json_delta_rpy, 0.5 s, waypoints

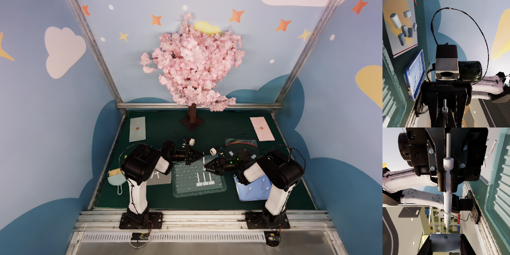R 215 -14 137, -11 99 0, -1 -1 -100, 31. L 285 6 135, -1 -100 -1, 2 -1 100, 4. Camera -128 66 883, 63 0 -77, 0 -100 0

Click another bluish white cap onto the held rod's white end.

{"right": {"position": {"x": 5.4, "y": 0.7, "z": -1.2}, "rotation": {"roll": -0.6, "pitch": 0.8, "yaw": -0.3}, "grip": 0.26}, "left": {"position": {"x": 0.0, "y": 0.0, "z": 0.2}, "rotation": {"roll": -0.1, "pitch": 0.1, "yaw": 0.3}, "grip": 0.01}}
